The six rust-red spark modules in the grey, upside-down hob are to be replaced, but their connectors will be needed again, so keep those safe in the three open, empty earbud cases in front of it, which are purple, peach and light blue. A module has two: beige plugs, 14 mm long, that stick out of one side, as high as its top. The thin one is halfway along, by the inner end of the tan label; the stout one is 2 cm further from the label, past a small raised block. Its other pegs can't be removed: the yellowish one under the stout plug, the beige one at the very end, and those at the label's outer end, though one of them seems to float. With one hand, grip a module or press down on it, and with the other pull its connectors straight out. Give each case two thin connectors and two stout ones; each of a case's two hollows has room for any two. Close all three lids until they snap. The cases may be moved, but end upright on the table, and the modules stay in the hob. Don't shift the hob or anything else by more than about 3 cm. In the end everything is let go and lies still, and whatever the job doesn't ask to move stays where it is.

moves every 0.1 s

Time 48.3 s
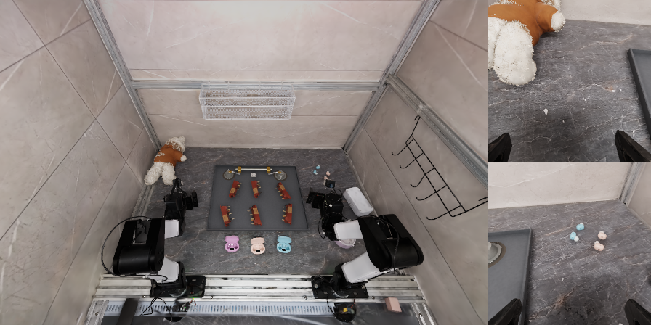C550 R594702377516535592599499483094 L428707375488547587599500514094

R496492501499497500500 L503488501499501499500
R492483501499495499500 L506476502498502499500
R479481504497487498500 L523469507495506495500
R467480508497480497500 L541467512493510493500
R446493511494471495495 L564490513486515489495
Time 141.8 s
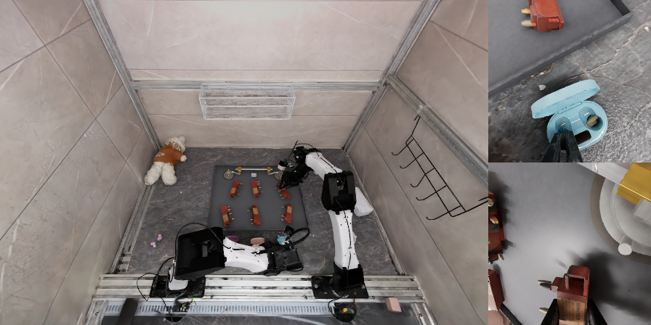C550 R551719390451586487580550532025 L539718315530579554586501450006

hold
L500499500500500500514
L500498500500500500505
L502493500
L503488500500500498495
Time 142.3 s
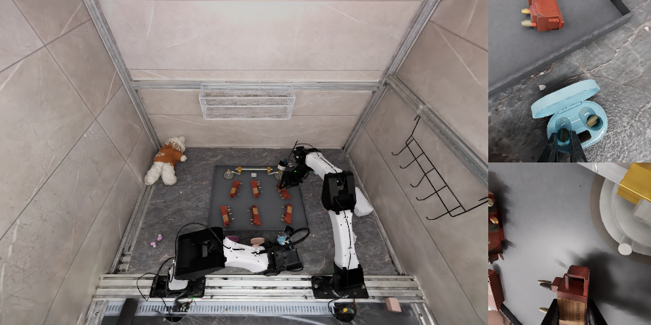C550 R551719390451586487580550532025 L539718315530579554586501450011

L505471502500500497500
L508453504501500495500
L502448517502504494500
L495449531503508494500
L486461553504515495500
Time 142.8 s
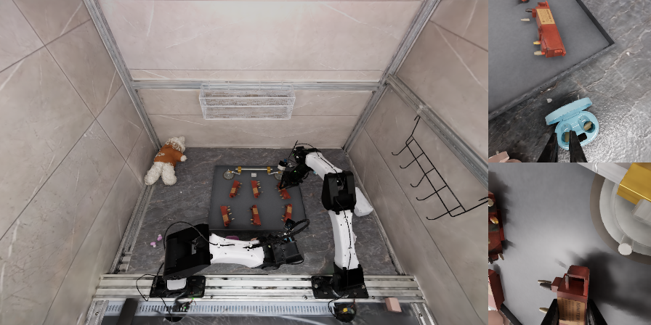C550 R551719390451586487580550532025 L539706320535576555585498448010

L483474569505521497500
L491491577506527496506
L503499576508532493506
L515500574509536489508
L522502573511538488505
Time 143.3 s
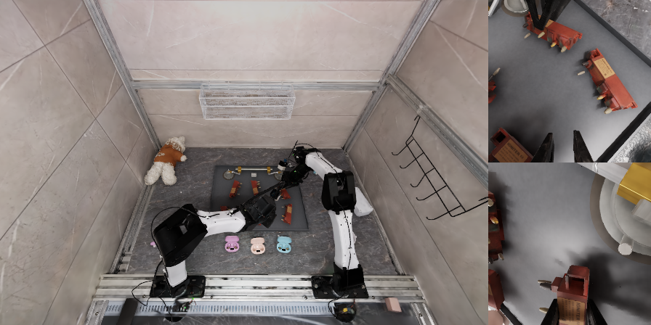C550 R551719390451586487580550532025 L529709354547574549574498433019

L528501569511537488500
L536492568513536485500
L540486555514533484500
L537489543512529485500
L530491524509523489500
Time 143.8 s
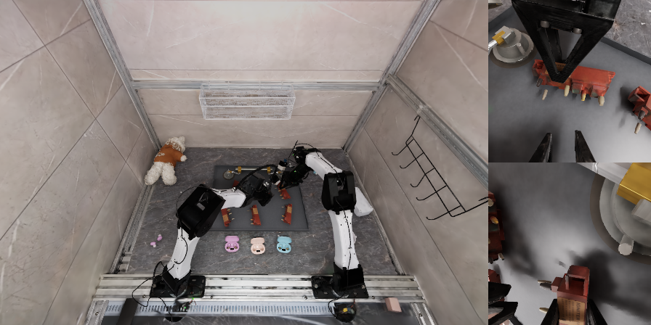C550 R551719390451586487580550532025 L535715379565565539553498415020

L526492513507517491500
L519488505505512493500
L514486503505509494500
L511486503504507494500
L510487503504506495500
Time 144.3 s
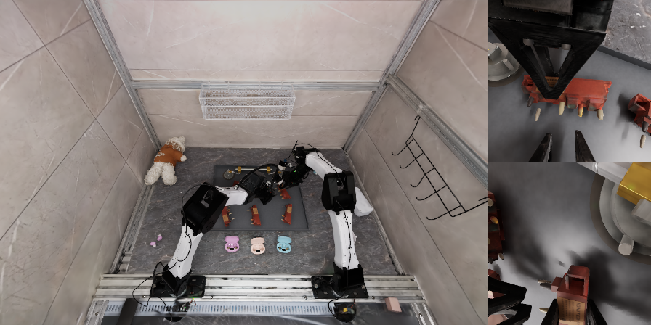C550 R551719390451586487580550532025 L540716381571562533544498410020

L509487504504505495500
L509488504504505495500
L507489504503504496500
L504493503502503497500
L501497502
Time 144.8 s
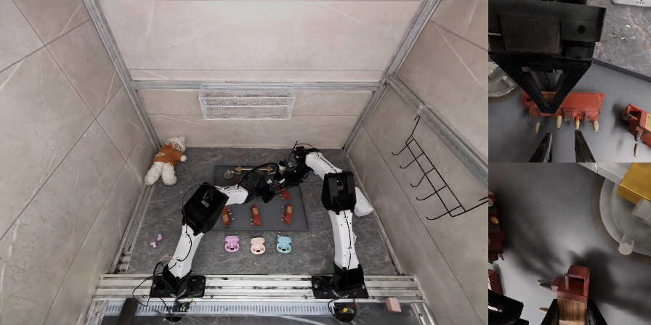C550 R551719390451586487580550532025 L542712381575557532540499408020

hold
L498502501
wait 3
L502504501
L503507503500501500500
L507510505
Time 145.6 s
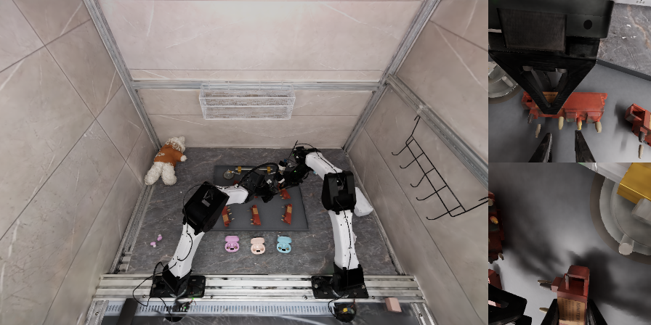C550 R551719390451586487580550532025 L543714382576557531539499408020

L510511505
L510509505
L510506503
L508502501
L506500499
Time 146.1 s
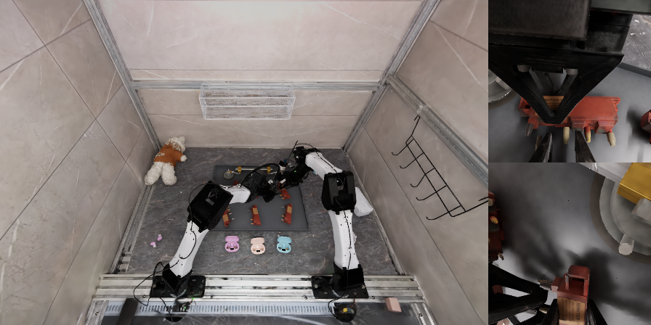C550 R551719390451586487580550532025 L545718385576558531539499408020

L504498499
L503499499
L503499498
L503499498
L503499498
L503499498
L503499498
L502500499
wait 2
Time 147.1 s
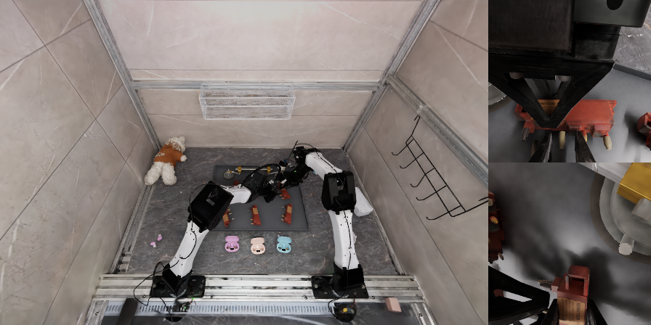C550 R551719390451586487580550532025 L546717384576557531538499408020

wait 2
L499501501500500501495
L499501501499500501495
L500501500499500501490
L499503499499500501492
L498505498498500501494
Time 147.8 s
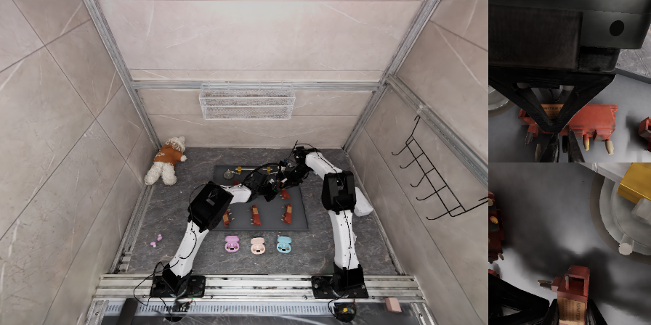C550 R551719390451586487580550532024 L546716385576556532538500408008

L498505498498500501495
L494492497499500501495
L491480495
L484478492
L478476489
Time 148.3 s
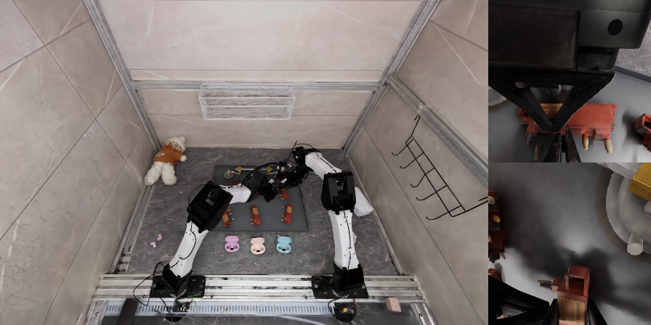C550 R549719389450585486580552532024 L545716384575558531539499408004

R503500502 L475475487500501500505
R505501506503501498500 L473474489
R510503508504502497500 L473474489
R512503508503502497500 L473473489
R506499503 L478464479501498498500
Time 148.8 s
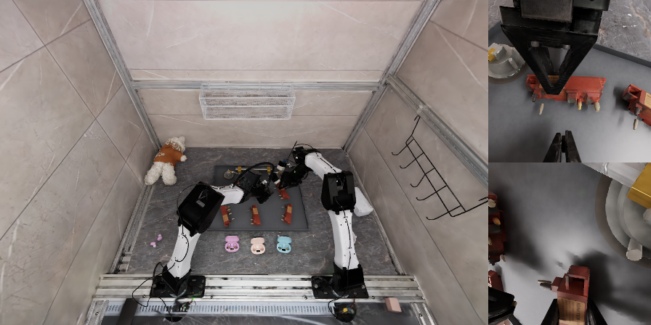C550 R550719390450586488580551532025 L535713380573561531540498409004

L483457468501495499500
R498499498 L489451449499489501500
R498499497 L496448436499484503500
R498499497 L503458424497480505500
R498499498 L502471421495476506500
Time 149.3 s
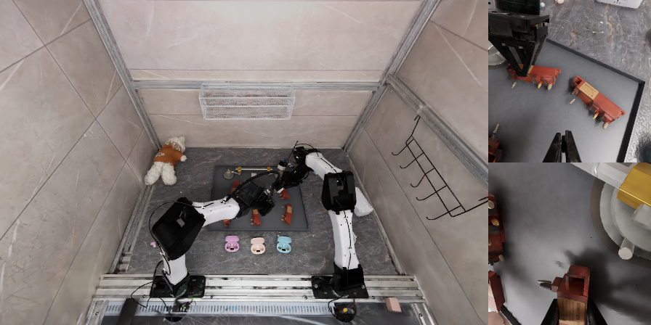C550 R550719391450586488580551532025 L535698355567564537549498413004

R499499498 L499488425493471508500
R499499498 L495500428492467509500
R500499498 L493519435492465510500
R500499498 L493531442494464509500
L494530461496466507500
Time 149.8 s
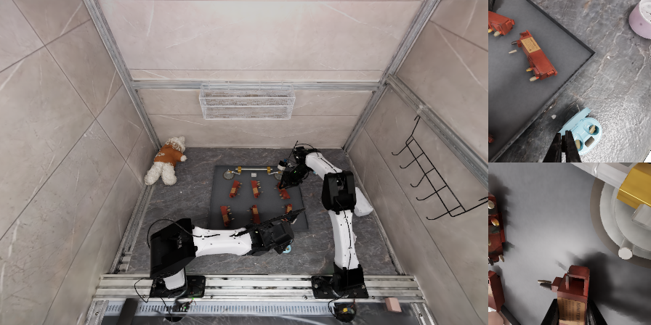C550 R550719391450586488580551532025 L540701324549575544568498427004

L495529475497468506500
L492519491499475504500
L491509500501481501500
L491501505502487500500
L493497505503492500500
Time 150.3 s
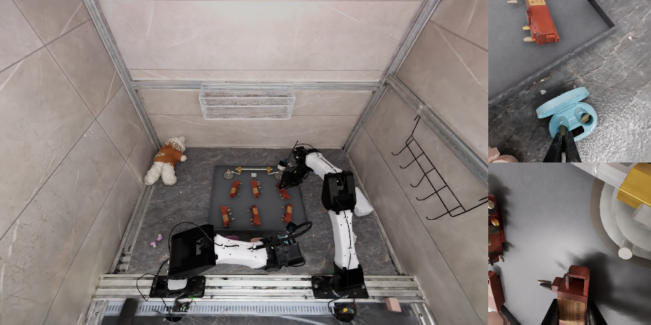C550 R550719391450586488580551532025 L540711315532580551585500447004

L496495504503495500500
L497495503503497500500
L497495503503497500500
L497496502503498500500
L497496502
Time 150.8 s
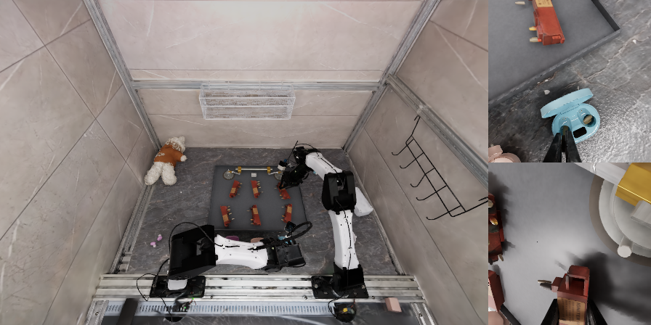C550 R550719390450586488580551532025 L540711316530579553586501449004

L498496502
L498497501
L499497501
L500498500
L500498500
L500498500
L500498500
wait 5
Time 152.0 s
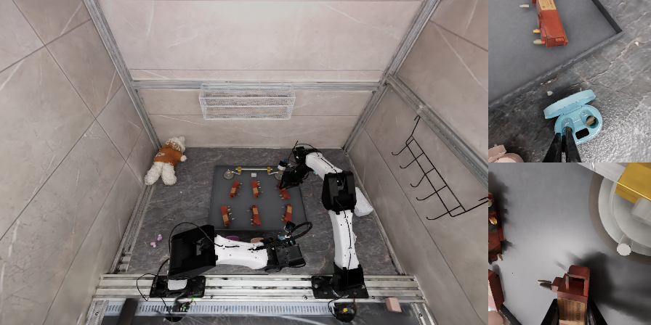C550 R551719390451586487580551531025 L539711316530579554586502450004

hold
hold
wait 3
L501506500
L501511500
L502518500
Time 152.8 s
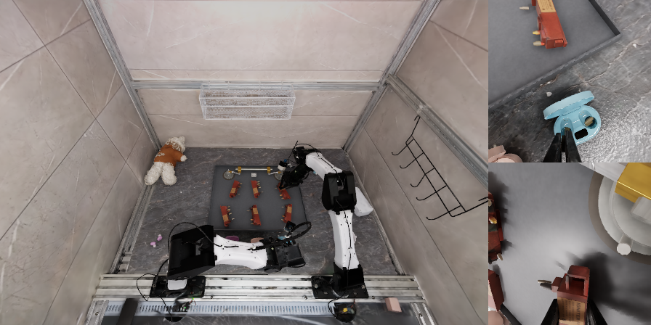C550 R551719390451586487580551531025 L539710316531578554587501450004

L503525500
L503527500
L502529500
L500524500
L500518500
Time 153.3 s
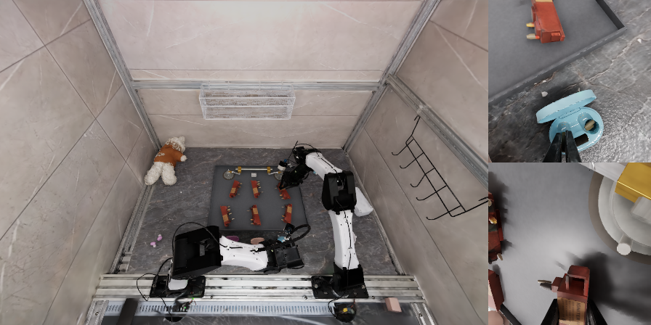C550 R551719390451586487580551531025 L540715316531578554587500450004

L500514500
L500514500
L499514500499500503500
L498513500499500503500
L499507500
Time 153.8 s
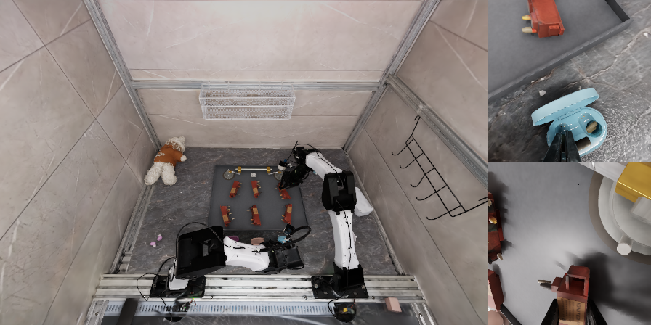C550 R551719390451586487580551531025 L540718316530578554587501450004

L500502500
hold
hold
R500499501501500500514 L500500500499500500514
R500499501501500500514 L500500499499500500506
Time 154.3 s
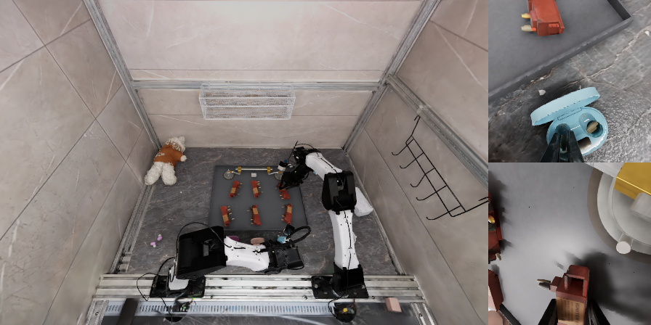C550 R551720390451586487581550531033 L540718316530579554586501450010

R500495503501500500510 L501496499
R498489507503500501500 L502492499500500499500
R500478509504500502500 L505475501501500497500
R502468512504500502500 L508457502501500495500
R503463512506498503500 L504450513501497493500
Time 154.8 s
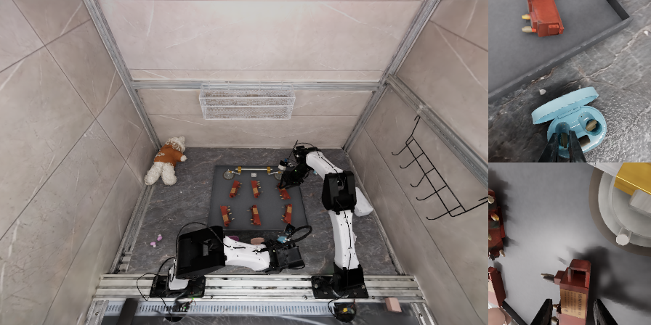C550 R551716391452587487581549532038 L541716316530579554586501450010

R504463510506497503500 L498447523501494491500
R500466504510490506500 L483457542500488492500
R497464503515484508500 L471469557499483493500
R490466507521477512500 L466476568498481493510
R483469509526472516500 L466478570498480491510
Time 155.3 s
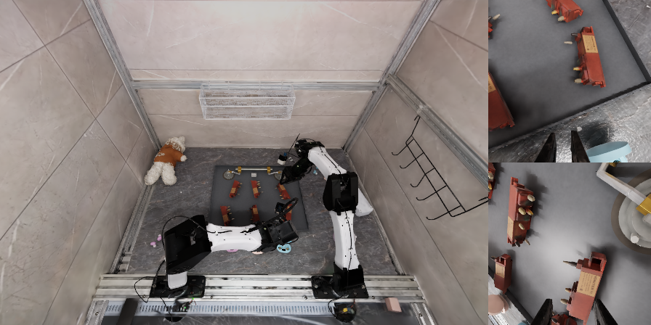C550 R550707391450586490573548548038 L533706336525577558594494467016

R477479511528468518495 L469488570498481489515
R473488512529466519495 L474497570499482486509
R470496513530465520490 L478497571501482484514
R466501513530464520490 L479501571501482485509
R463505512530463521490 L481504566500482486505
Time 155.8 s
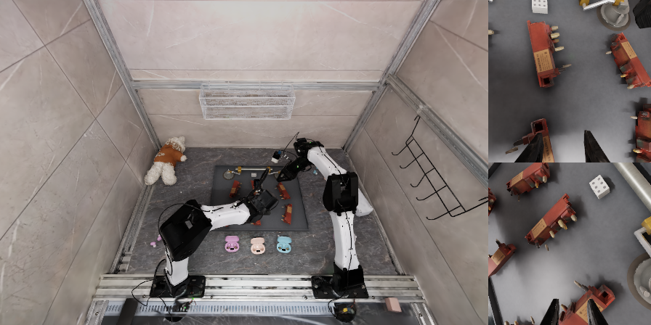C550 R543704394439579494539537584024 L519708364517577562598482495036

R462508511529463521492 L486501564501483486500
R464512511528465520495 L492498555502485486500
R466512511527467519500 L495499546502487487500
R470511508523472518500 L499500531502491490500
R473510507520476516500 L501501520502494492500
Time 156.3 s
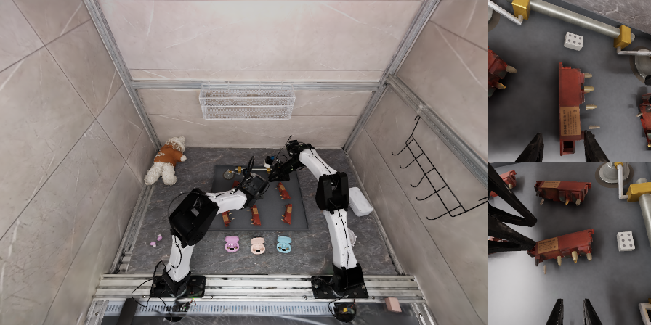C550 R532708396429570489499514599018 L513712382513576564595472513036

R479511504514482513500 L504497512502497494500
R483511504510487511500 L505494509502498495500
R487509504506492509500 L504492508502499496500
R490507504504495507500 L503492508502499497500
R492505504502497506500 L503492508502499497500
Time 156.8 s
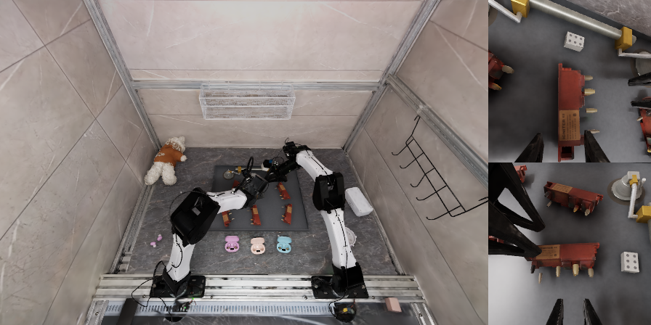C550 R529710396427567487486504599018 L513713383514575564594470515036

R493505504501498506500 L503493508502499497500
R493505504501498506500 L502494507502499498500
R493505503501498506500 L501496504
R494505503500498505500
R496503502500499503500
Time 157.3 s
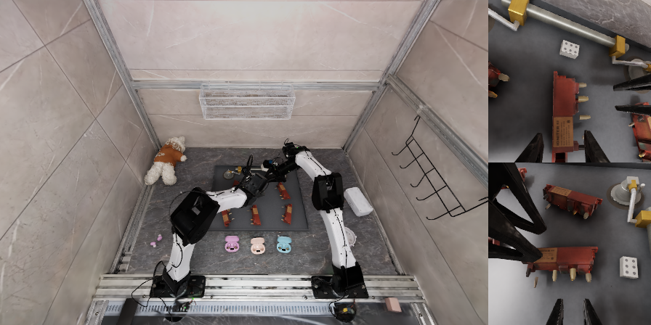C550 R527711397425564487485502599018 L514711384515574566593468515036

R498501501
R500498499
R500498499
hold
hold
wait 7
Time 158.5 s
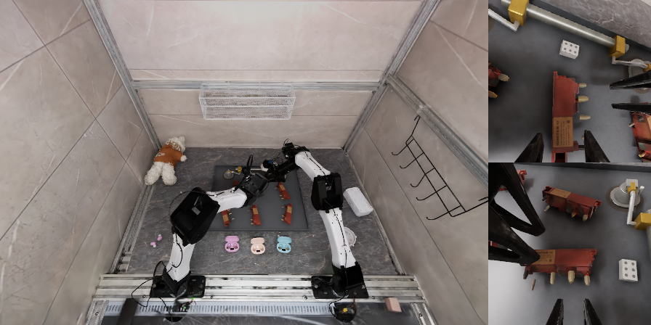C550 R527711397424563486484502599018 L514711384515574566593468515036

hold
hold
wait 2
R497495498 L501505500
R493491497 L501510500500499500500
R490491497 L503516501
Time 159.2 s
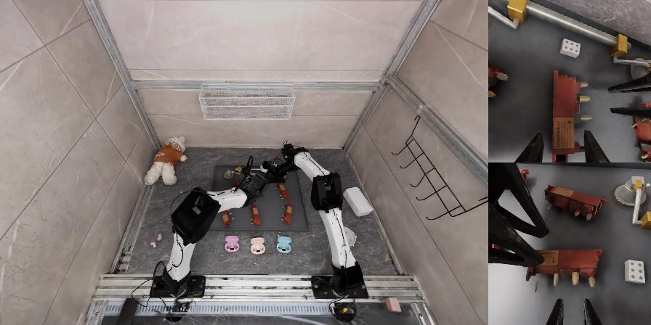C550 R526712396424563485484504599018 L514712385515574565593468515036

R489489499 L505518501
R493499501 L506516501
R497509503503502500500 L505512502
R500508505503502500500 L504505502
R501502508504502501500 L504501501
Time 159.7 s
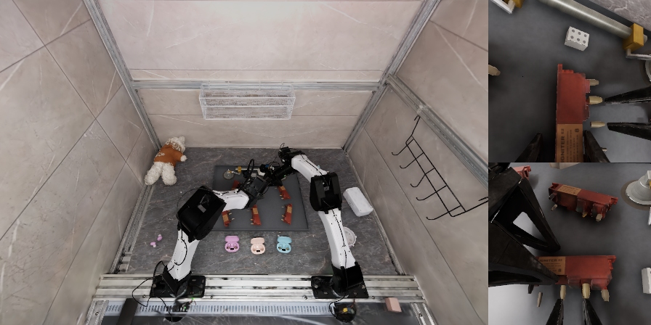C550 R524716393425563483483506598018 L515719385514575565593468517036

R500494510505501501500 L503498501
R500493508504501501500 L503498501
R501493507 L502498500
R501493506 L502498500
R501494506 L502499499
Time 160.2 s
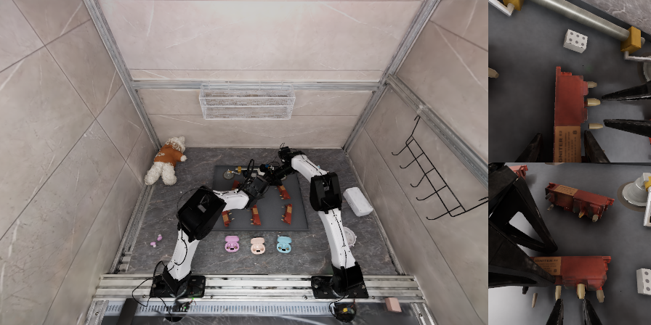C550 R523716394424563485483504599018 L515718386514574566593468517036

R501494505 L502500499
R501494504 L502500498
R500494503 L502501498
R500495502
R500496502
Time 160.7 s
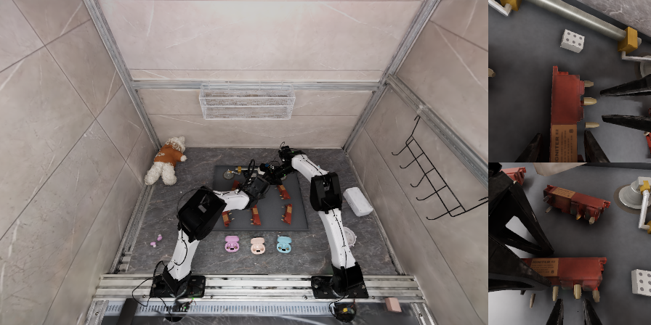C550 R523715395424563486484502599018 L516718386514574566593467516036

R500498501
hold
hold
hold
R497504500 L499501500500500500495
R494508500 L499501500500500500495
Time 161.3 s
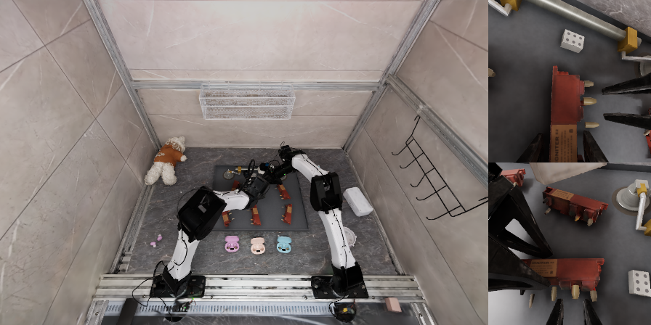C550 R523714395424563486484502599018 L516718386514574566593467516034

R491510500 L499501500500500500490
R490513499 L499501499500500500490
R491513497 L499502499500500501490
R493513496 L499502499500500501490
R496514495497500498500 L499502499500500501490
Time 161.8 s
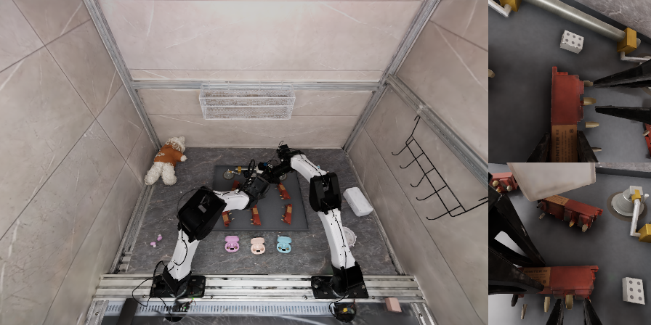C550 R521714396423563488484499599018 L516718386515573566593467516023

R498514495497500498500 L499501499500500501495
R499514495497500498500 L499502499500500501495
R499513494497500499500 L499502499500500500495
R499513494497500499500 L499501499499500500505
R499510495 L499502499
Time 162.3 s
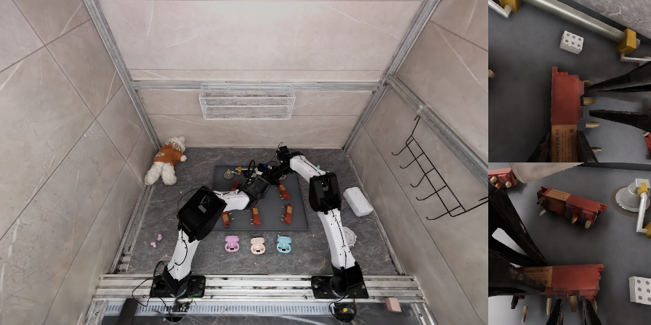C550 R521716395424563488485501599018 L516718386514573567593467516023

R499505498 L499501499
R500503500 L499501499
R501503500 L499501499
R501503499 L499501499
R501503499
R501503500 L499501499
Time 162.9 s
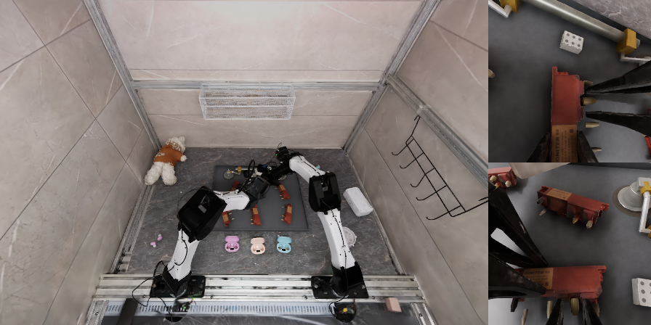C550 R520717395424563487485501599018 L516718386514573567593467516023

L499502499
L499501499
hold
hold
L500501498
L500501498
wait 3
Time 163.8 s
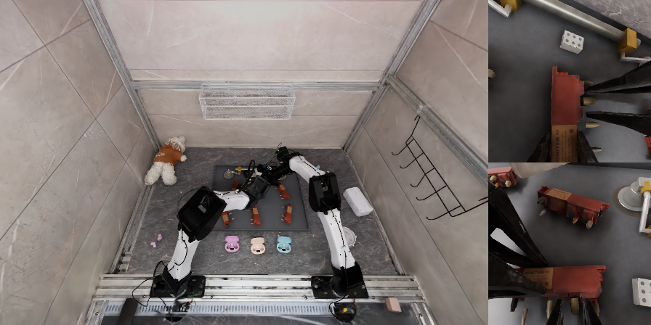C550 R520716395424563487485501599018 L516718386514573567593467516023

hold
hold
hold
hold
hold
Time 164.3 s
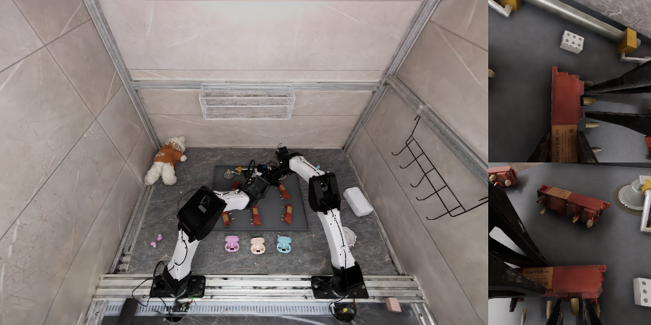C550 R520717395424564487485502599018 L516718386514573567593467516023

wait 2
R499500499500498500500
R499501499
R499502499
R500502498
R500501498
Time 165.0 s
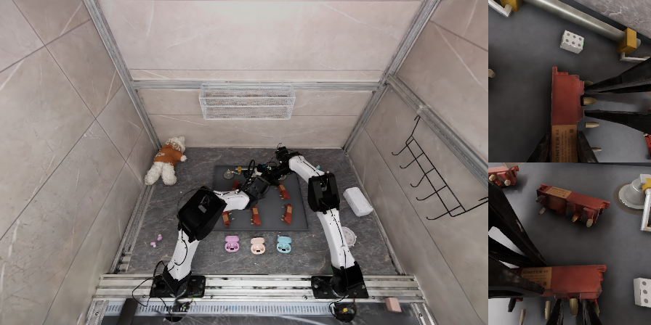C550 R520717395424564486485503599018 L516718386514573567593467516023

hold
hold
hold
R499500499500498500495
R499500499500499500495
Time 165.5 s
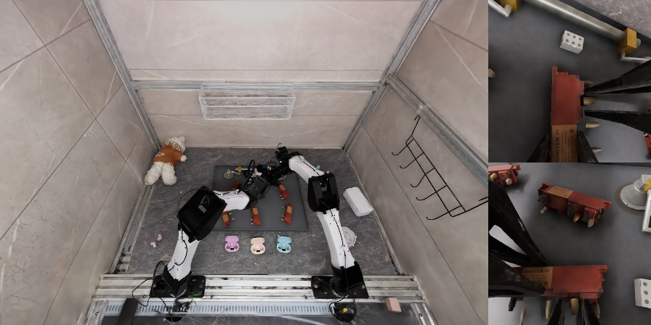C550 R520717395424564486483502599015 L516718386514573567593467516023

R499500499500499500492
R499501498500500500493
R499501498499500500495
R499501499499500500495
R504500499499500500495
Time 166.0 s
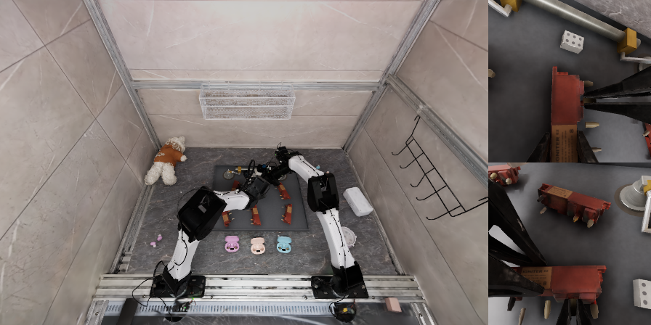C550 R520717395424564486483502599005 L516718386514573567593467516023

R508498500
R516496502500500500505
R522493502
R527491503
R532489505
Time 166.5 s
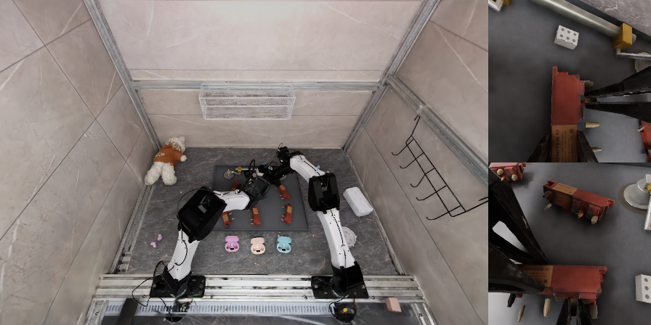C550 R522717395425564484481501598006 L517718385517574566593465515023

R535476506498502501500 L497500502
R536464507500503502500 L492501503502497503500
R537458495500510508500 L489501504501496504500
R536455481499517513500 L485504504500495505500
R527448457501525521500 L489501505501496503500
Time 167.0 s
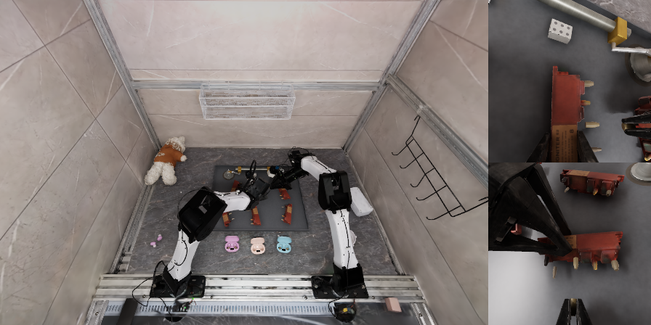C550 R536715386422560484491514599006 L519718384519574565593465513023

R513437454509530526500 L490500506502496503500
R501440451514534526500 L491500505502497502500
R497444455517536524500 L494500504501498502500
R493455446516539519500 L497501503
R490460429514543515500 L498501501
